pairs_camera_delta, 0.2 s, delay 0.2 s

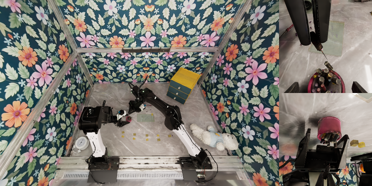R -78 157 905, -58 70 42, 45 70 -56, 5. L -99 216 953, 92 6 39, 21 75 -62, 69. Camera 906, -1 -63 -78

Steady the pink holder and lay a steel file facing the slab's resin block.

R: position x=+27 y=+10 z=+3 rotation rx=+10.4 ry=-2.0 rz=-10.6 grip=-5 | L: position x=-34 y=-11 z=-23 rotation rx=-0.2 ry=-0.7 rz=+0.0 grip=+1
